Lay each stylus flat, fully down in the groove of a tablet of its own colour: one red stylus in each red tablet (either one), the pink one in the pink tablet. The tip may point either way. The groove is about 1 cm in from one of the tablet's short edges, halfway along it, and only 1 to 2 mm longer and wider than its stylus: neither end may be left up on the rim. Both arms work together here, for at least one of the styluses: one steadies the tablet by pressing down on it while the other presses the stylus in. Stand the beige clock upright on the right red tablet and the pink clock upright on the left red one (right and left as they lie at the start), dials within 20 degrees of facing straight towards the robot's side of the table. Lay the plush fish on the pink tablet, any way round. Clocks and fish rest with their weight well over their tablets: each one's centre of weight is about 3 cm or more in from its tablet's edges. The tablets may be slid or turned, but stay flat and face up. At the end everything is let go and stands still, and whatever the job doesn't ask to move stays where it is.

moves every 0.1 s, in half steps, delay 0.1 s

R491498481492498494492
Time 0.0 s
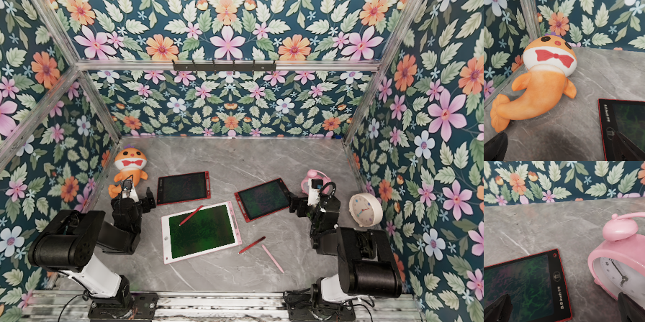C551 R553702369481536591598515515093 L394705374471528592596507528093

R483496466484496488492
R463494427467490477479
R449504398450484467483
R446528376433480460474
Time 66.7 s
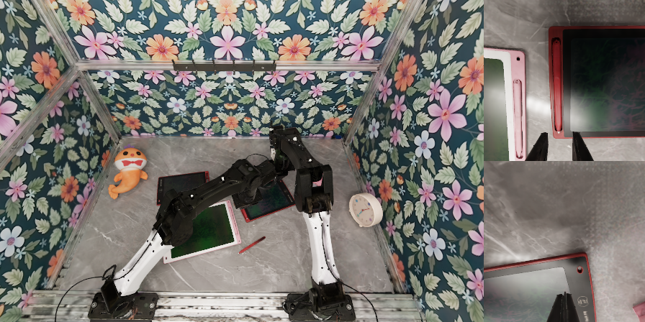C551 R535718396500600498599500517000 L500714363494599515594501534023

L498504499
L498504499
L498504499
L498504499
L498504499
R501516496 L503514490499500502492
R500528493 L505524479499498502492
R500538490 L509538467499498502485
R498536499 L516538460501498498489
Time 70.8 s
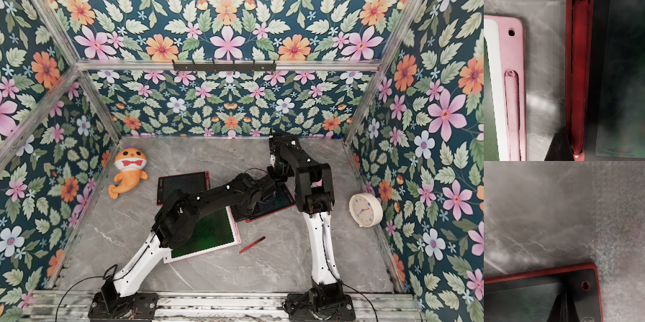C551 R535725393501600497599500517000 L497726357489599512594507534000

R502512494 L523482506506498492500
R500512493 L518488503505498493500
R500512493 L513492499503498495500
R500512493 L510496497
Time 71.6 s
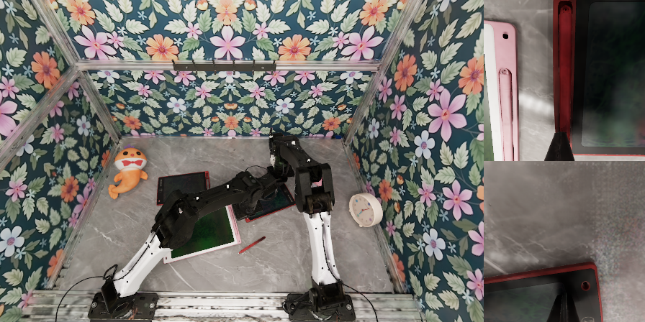C551 R535725393501600497599500517000 L500724358492599514594503535000

R500512493
R500512493
R500512493 L497498500
R502512494 L497498500
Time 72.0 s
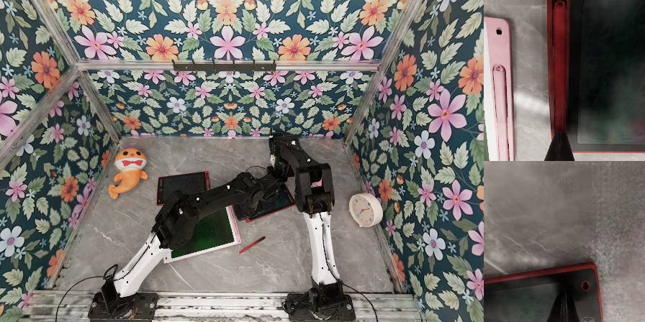C551 R535725393501600497599500517000 L501724357493599515594502535000

R502512494 L496498499
R500512493 L496498499
R500512493 L497496500
R502512494 L500494503
R502512494 L500492503
R502512494 L502492501
R500512493 L501494506
R500512493 L501496508
R502512494 L502496511
R502512494 L502498514
R502512494 L501500516
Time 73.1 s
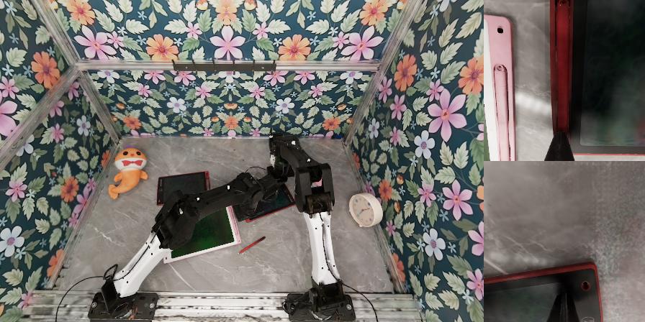C551 R535725393501600497599500517000 L501725357492599514594502535000

R500512493 L497506518
R500512493 L493510520
R500512493 L492512521
R502512494 L491516520
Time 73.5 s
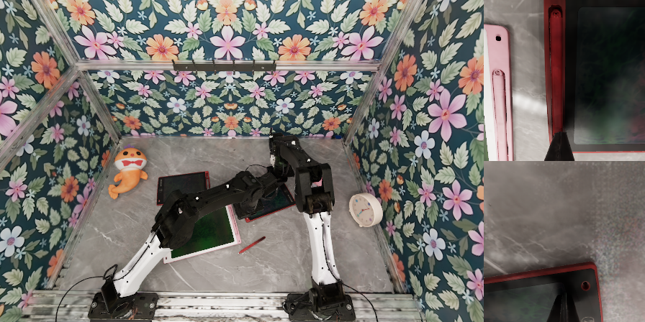C551 R535725393501600497599500517000 L501723359494599516594500535000

R502512494 L488522516
R502512494 L490526515
R500512493 L490526515
R500512493 L490528517
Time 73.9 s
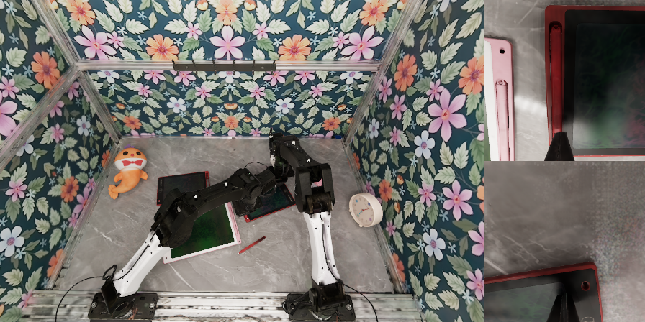C551 R535725393501600497599500517000 L500723361494599516594500535000

R500512493 L490530517
R502512494 L488530516
R502512494 L490530515
R502512494 L491530513
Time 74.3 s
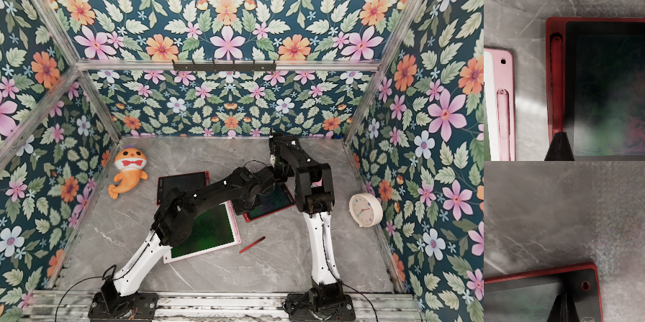C551 R535725393501600497599500517000 L499723363494599516594500535000

R500512493 L494530513
R500512493 L496530509
R500512493 L497528508
R502512494 L495526507
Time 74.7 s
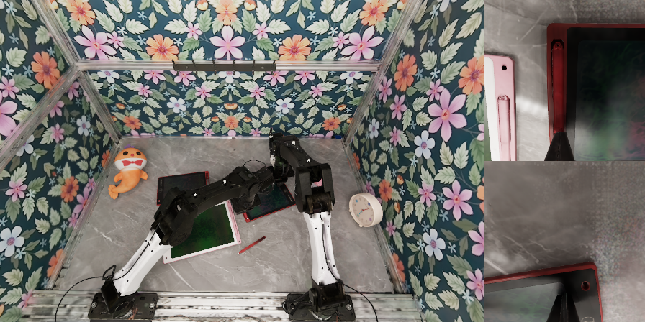C551 R535725393501600497599500517000 L499723364494599516594500535000

R502512494 L495526507
R502512494 L495526507
R500512493 L497522505
R500512493 L499514504
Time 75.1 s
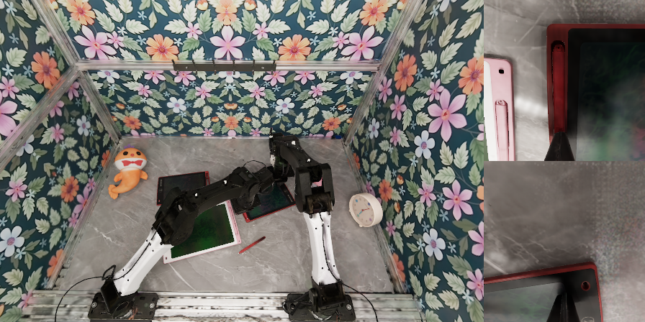C551 R535725393501600497599500517000 L498725364493599515594501535000

R502512494 L500510500
R502512494 L498510499
R502512494 L498510499
R500512493 L498510499
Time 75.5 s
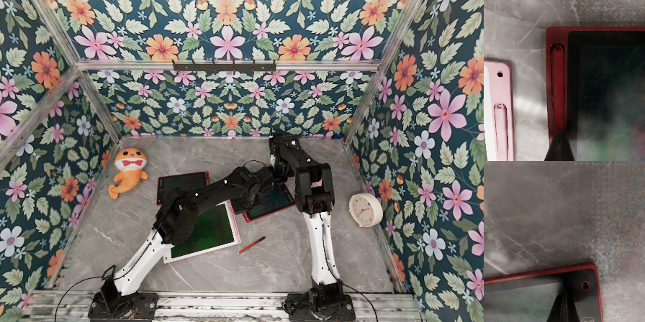C551 R535725393501600497599500517000 L498726365493599515594502534000

R500512493 L498510499
R500512493 L498510499
R502512494 L498510499
R502512494 L498510499
R502512494 L498510499
R500512493 L498508499
R500512493 L497508498
R502512494 L496508499
R502512494 L494510498
R502512494 L494510498
R500512493 L491510499
R500512493 L491510499
R500512493 L488510499
R502512494 L488510499
R502512494 L488510499
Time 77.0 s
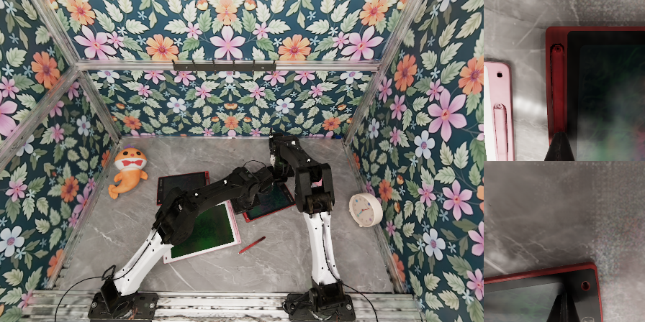C551 R535725393501600497599500517000 L498726365493599515594501534000

R502512494 L488510499
R500512493 L488510499
R500512493 L488510499
R502512494 L488506499
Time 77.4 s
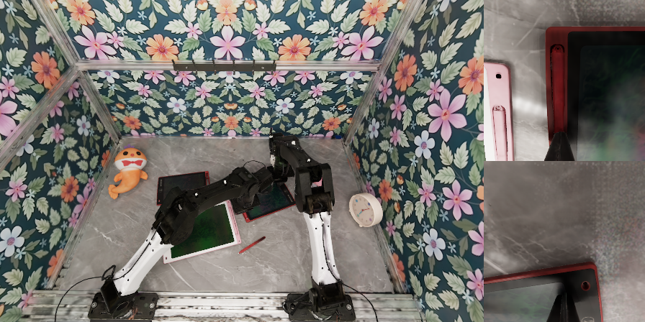C551 R535725393501600497599500517000 L498726365494599515594501534000

R502512494 L488508499
R502512494 L488508499
R500512493 L488508499
R500512493 L488508499
R500512493 L488508499
R502512494 L488506499
R502512494 L488508499
R502512494 L488508499
R500512493 L488508499
R500512493 L490504497
R502512494 L491502499
R502512494 L494496501
R502512494 L496488502
R501508496 L498468499
R501506496 L500448493
R500498500 L501432488500500500524
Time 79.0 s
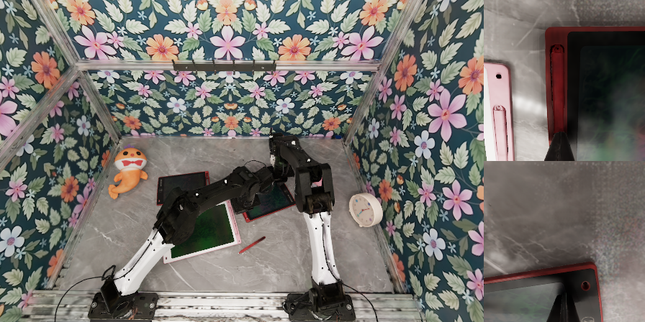C551 R535725393501600497599500517000 L498726365492599514594503534000

R499492502 L502420487501500498524
R499488504 L503418485502500497517
R499480504 L502430484
R499472504 L502442484
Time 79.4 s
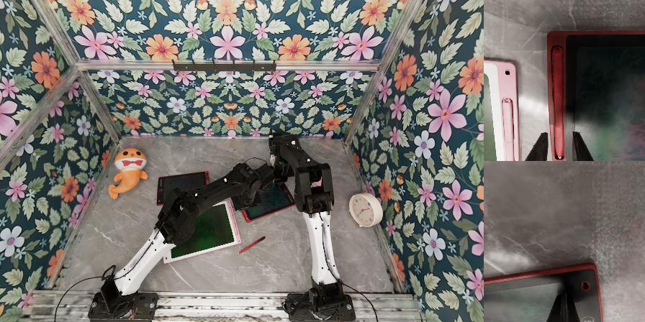C551 R535725394501600496599500517000 L498722365492599514594503534023

R500466503 L503444485
R500464500 L505444489
R501464498 L507444490503500495500
R500462497 L507444490503500495500
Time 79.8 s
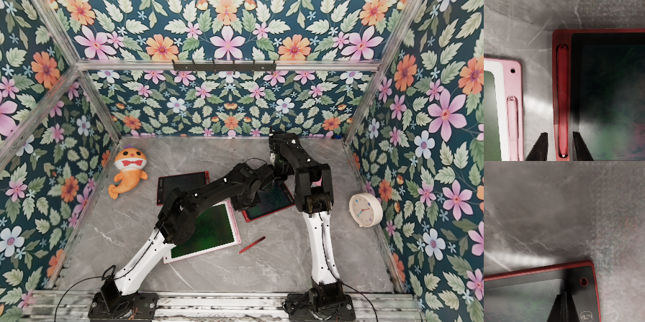C551 R535724394501600496599500517000 L498722364490599513594505534023

R500460497 L507446493505500493500
R500462500 L506454495505498493500
R500466500 L505462496505500493500
R499468502 L507472497
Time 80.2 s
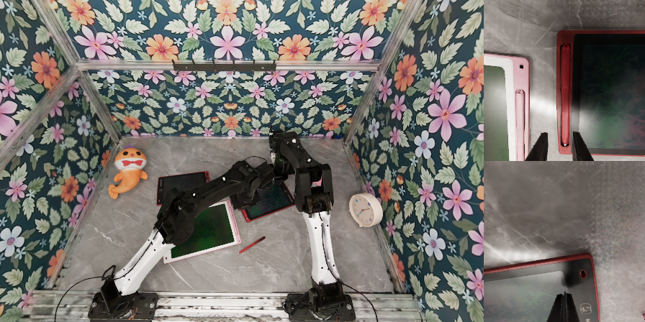C551 R535722394501600495599500517000 L498718364491599513594504535023

R499470502 L504488498
R499470502 L501504498
R500470503 L498512499
R500474503 L498512499
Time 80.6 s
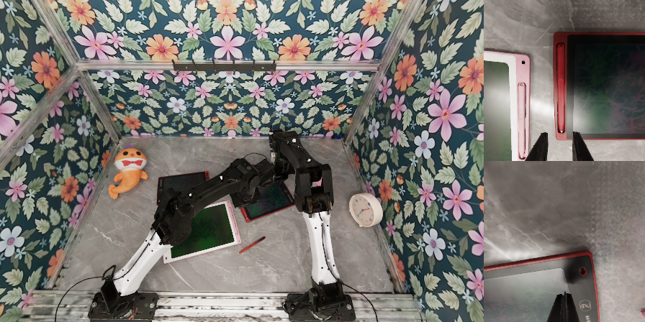C551 R535721393501600495599500517000 L498714364494599515594501535023

R499478502 L498512499
R499482502 L502508501
R499484502 L503504502
R499484504 L502502504
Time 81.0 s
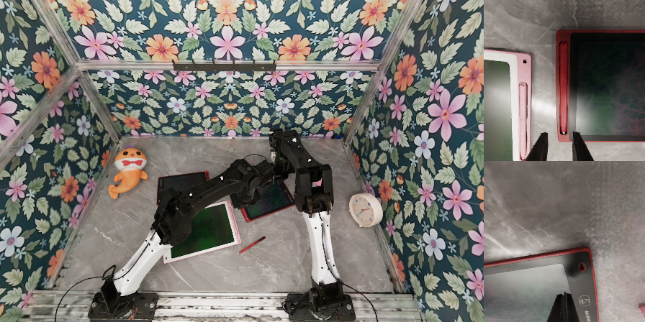C551 R535720393501600494599500517000 L498715363493599514594502535023

R499488504 L500504503
R499490504 L500502503
R499496502 L502502501
hold
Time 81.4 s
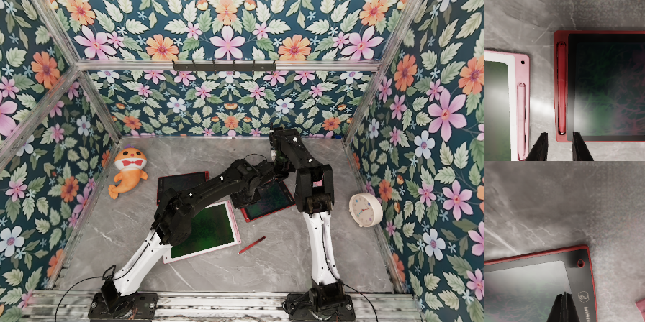C551 R535718394501600496599500517000 L498715364493599515594501535023

hold
hold
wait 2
R503492500503498502514 L500500493499508502500
R507482497507494505507 L502500484498518503500
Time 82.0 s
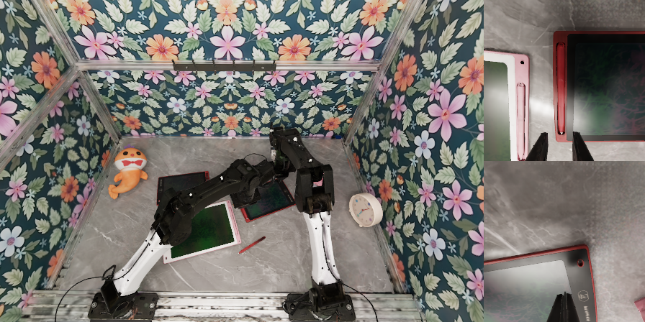C551 R535718394501600496599500517001 L498715364494599515594501535023

R515450493514486512513 L503496465496538502500
R518424495519478518507 L505488447494558501500
R530390496526470526523 L511474436495572497500
R534372497532462530517 L523456440500580490500
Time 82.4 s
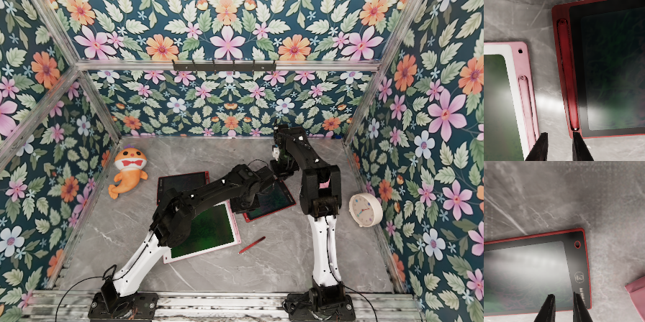C551 R537709391496600502598503521019 L497718357491599511598507517023

R538374488533456533526 L524456441502582487500
R537382482533452533518 L524466441503584490500
R558424470533450533526 L522478442503584490500
R577462457532448530517 L522484442503586490500
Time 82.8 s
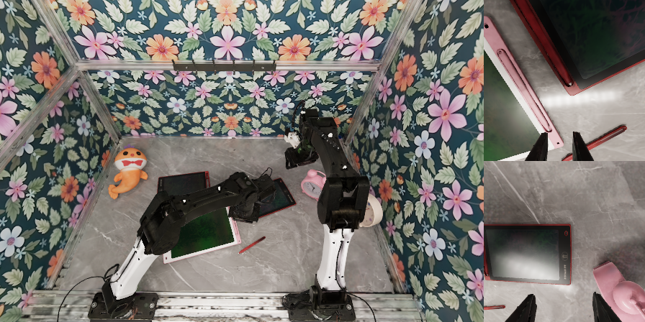C551 R548684389478595521591512539057 L499714344498599510596504473023

R599494447535448530520 L520486441503586490500
R606500457545448530512 L523484440505586489500
R600512466555446526510 L524486441508584486500
R595520469560446525500 L524490441508584486500
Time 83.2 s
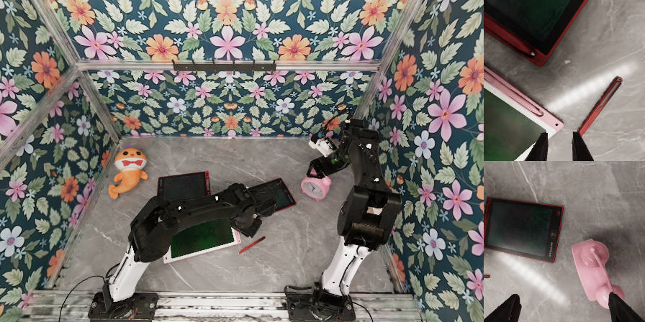C551 R567683379464589528583518552078 L500715335502600508580503441023

R576548475563448525500 L521492456508568486500
R564570482564450523500 L521490471508554486500
R539570493555456519500 L516486487506534487500
R524562505546464515500 L514482498505520489500
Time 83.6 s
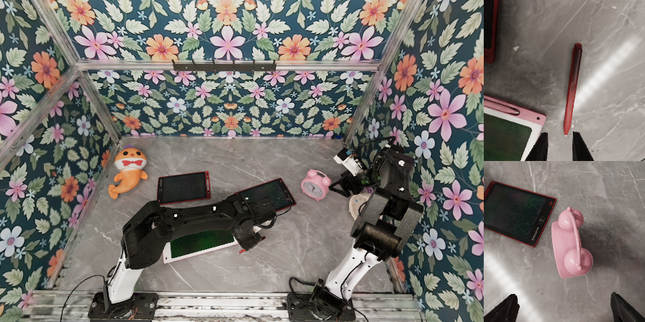C551 R584690371449576541572510569081 L501716327507599507557502418023

R504540512534474511500 L512480501503510490500
R493524510522482511500 L510482500503506490500
R491516509513488509500 L507482500504504491500
R491518506507494510500 L507482500503502492500
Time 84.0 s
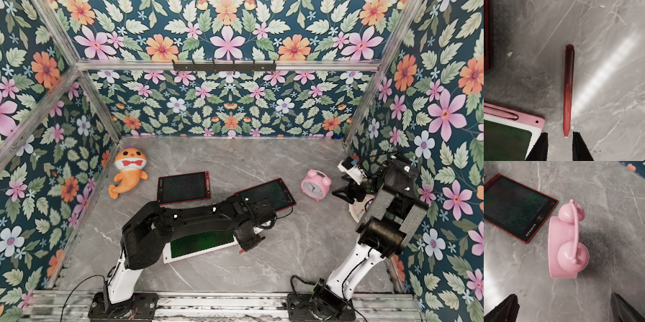C551 R586694372443568546563501578081 L501716327509599508553502415023

R494520505503496510500 L506482502503502492500
R493522503502496511500 L504490501
R494520501500498510500
R497514500500498507500
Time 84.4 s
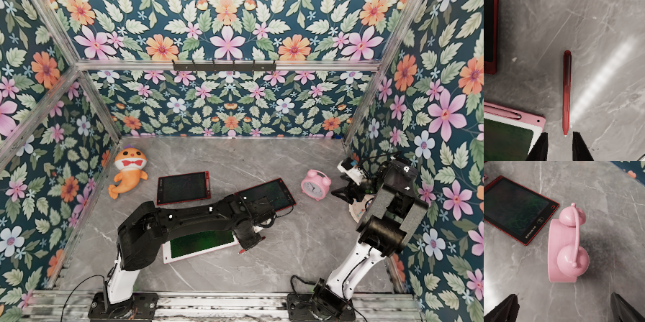C551 R585696372440566546561500579081 L502714327513599509552501414023

R498506499 L498504499
hold
hold
hold
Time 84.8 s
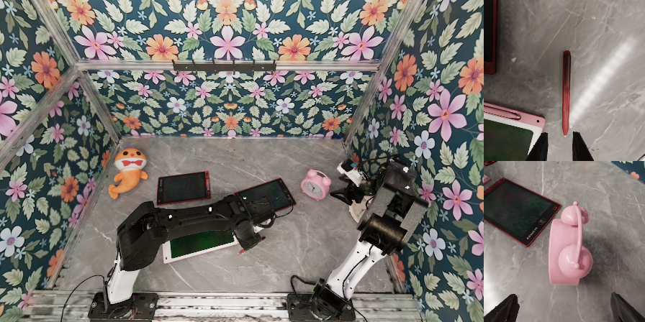C551 R585697372439564546561501580081 L502714327513599509552501414023

hold
L506516499
L510532500
L514548500499502502500
L516560499
L514566498497502505500
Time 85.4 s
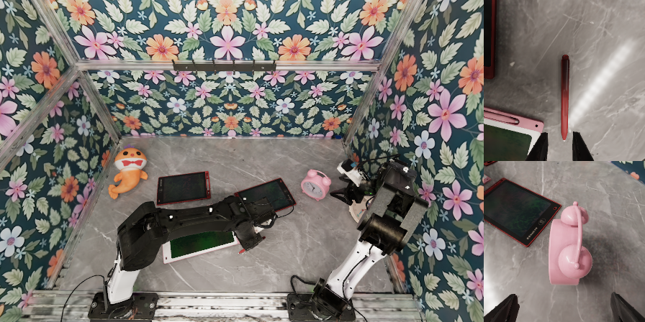C551 R585697372439564546561501580081 L504715327515598510552501414023

L510564497497502505500
L505550496497502505500
L504542498
L501542498
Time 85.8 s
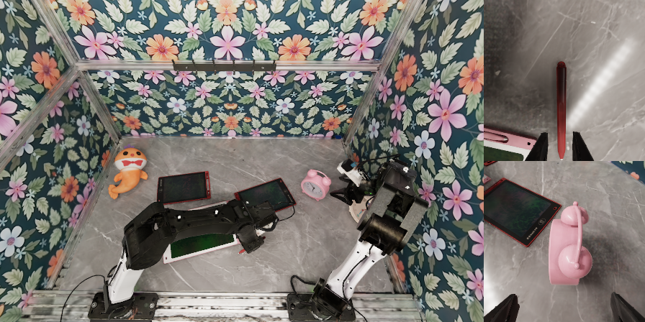C551 R585697372439564546561501580081 L505720327515598509551500414023

L500548497498500506500
L498550496497500508500
L498550496497500508500
L498548496498500506500
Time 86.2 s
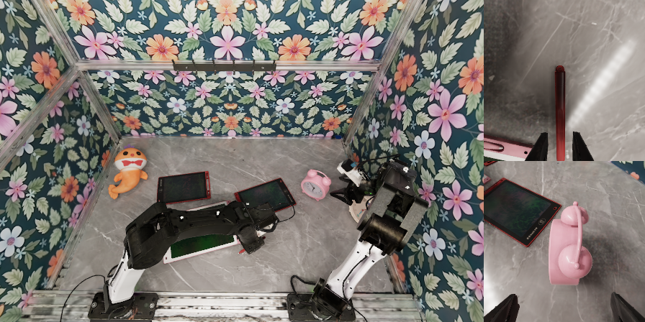C551 R585697372439564546561501580081 L505723327515598509551500414023

L497540498498500506500
L495536497498500506500
L497532498498500506500
L495530497498500506500
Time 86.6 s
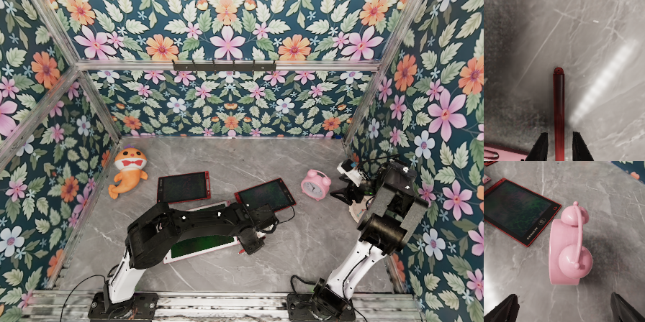C551 R584697372439564546561501580081 L506725327515598509551500414023

L495530497498500506500
L495530497497500508500
L495526497498500506500
L497518498
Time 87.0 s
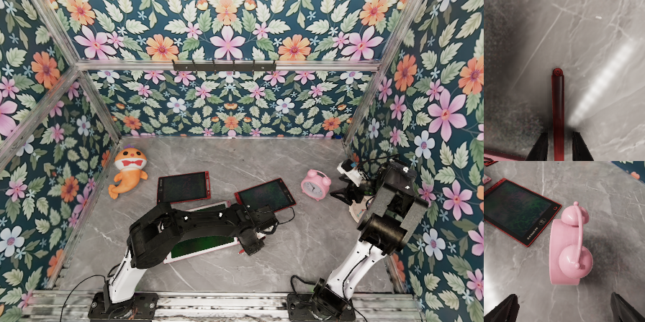C551 R584697372439564546561501580081 L505727327514599509550500414023

L498510499
L498510499
L498510499
L498510499
L498510499
L498510499
L498510499
L498510499
L498510499
L498510499
L498506499499500502495
L498504499499500502495
L498504499499500502490
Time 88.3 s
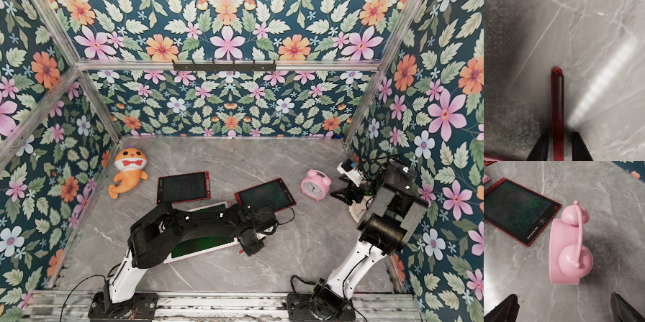C551 R585697372439564546561501580081 L505727327514599508550500414021

L497504498498500503490
L497504498498500503492
L495504497498500503494
L497504498498500503495
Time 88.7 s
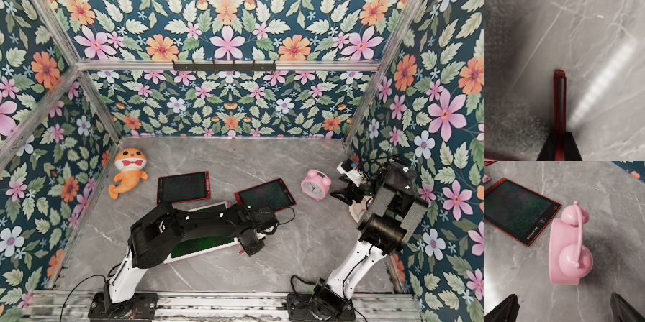C551 R585697372439564546561501580081 L506727327514599509550501414009

L497502498498500503495
L494504498499500502495
L494504498499500502495
L494504498499500502505
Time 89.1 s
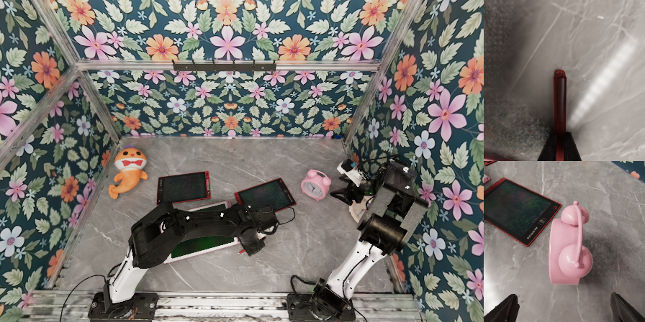C551 R585697372439564546561501580081 L506727327513599509550501414008

L494502498
L494502498
L494504498
L494502498
L494502498
L494502498
L494502498
L495502497
L495504497
L494504498
L494502498
L494502498
L497500498
L498496499
L500484500
L503472502
L495454511499494502500
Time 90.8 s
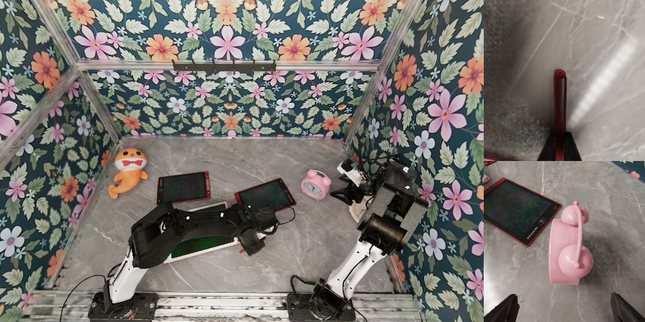C551 R585697372439564546561501580081 L506727327513599509550501414009

L487438522500488500500
L465428561501470498500
L446418601502450494500
L429416636506434492500
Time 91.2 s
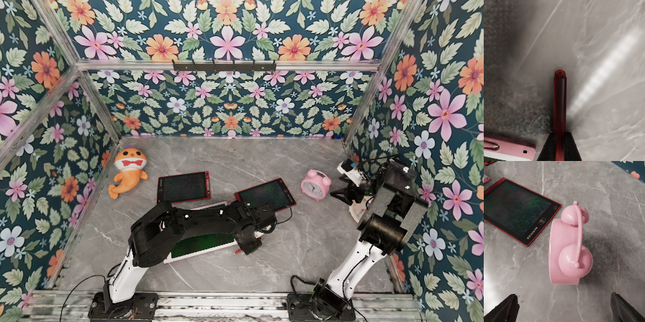C551 R585697372439564546561501580081 L500726328506600504555501417009

L423412647510428490500
L427414645512428489500
L428418643515430489500
L424430645517430490500
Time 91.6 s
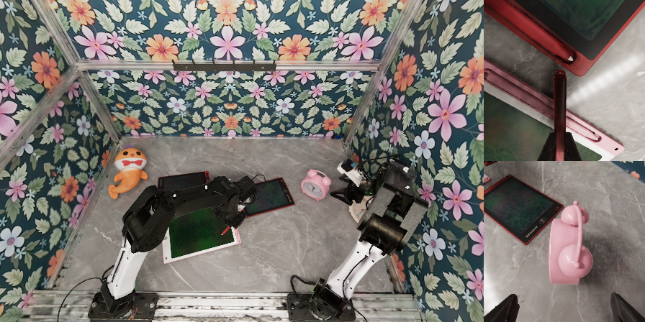C551 R585697372439564546561501580081 L484721352502600504584500445009

L419448646517428493500
L415468645515428496500
L412484641513428499500
L412496639514428500500
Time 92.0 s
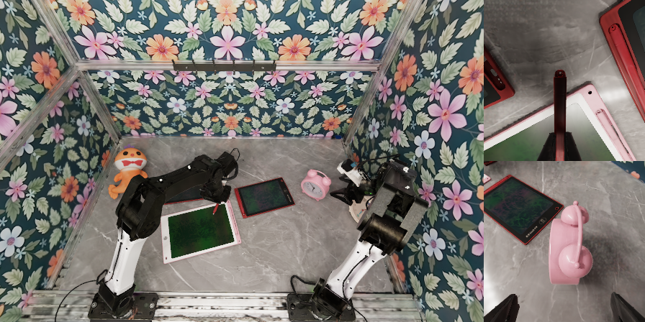C551 R585697372439564546561501580081 L472719371502600508597500474009

L413500634514430500500
L432492611517442500500
L449486589517454500500
L474474555514472500500
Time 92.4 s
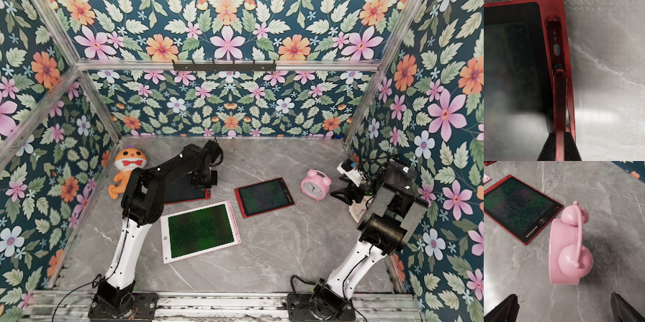C551 R585697372439564546561501580081 L458725389497600509600502507009

L490466539514484500500
L498466528513492499500
L500466524513494499500
L500466524513494499500
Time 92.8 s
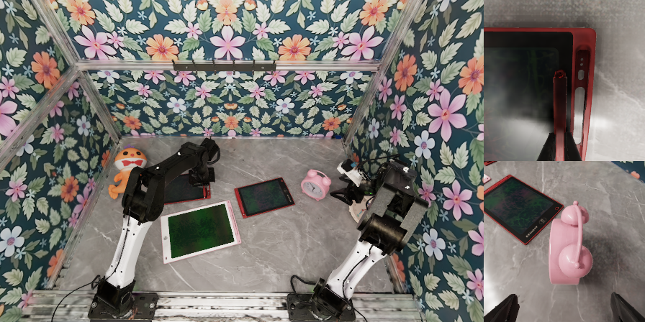C551 R585697372439564546561501580081 L456725392497599510599502514009

L501466523513496499500
L501468523512496501500
L502474518510498500500
L502478511507498500500
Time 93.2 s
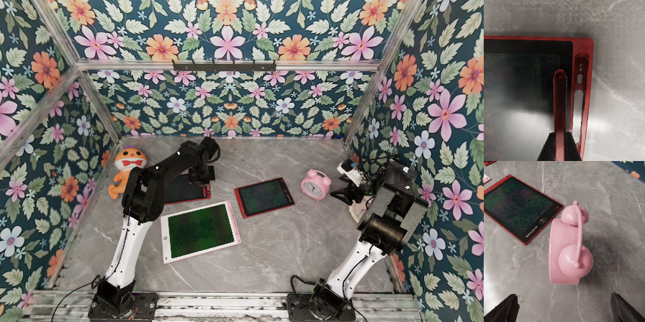C551 R585697372439564546561501580081 L456723393496599512599502516009

L499488504
L500490503
L500490503
L502490501
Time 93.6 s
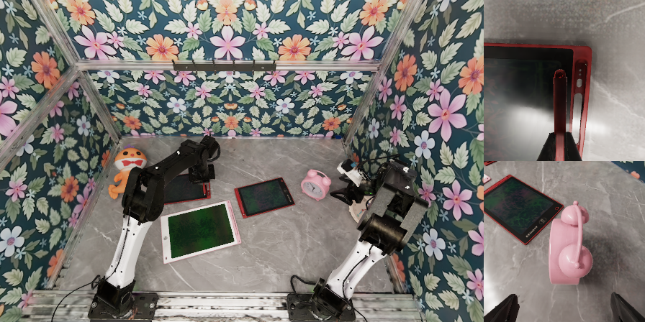C551 R585697372439564546561501580081 L456723394495599514599503517009

L502490501
L502490501
L502490501
L502490501
L502494501
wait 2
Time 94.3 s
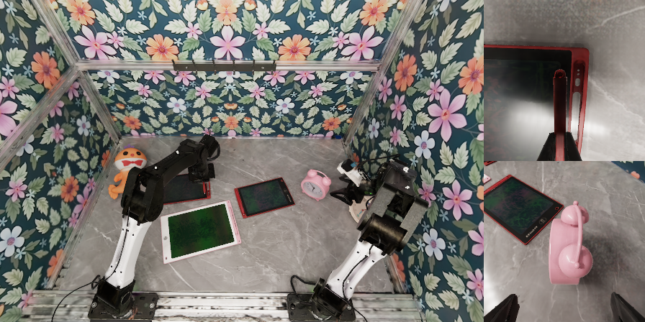C551 R585697372439564546561501580081 L456721394496599515599502517009

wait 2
L504504501
L509506501500502500500
L512510504
L517514504
L518518505
L519526504
L513534502
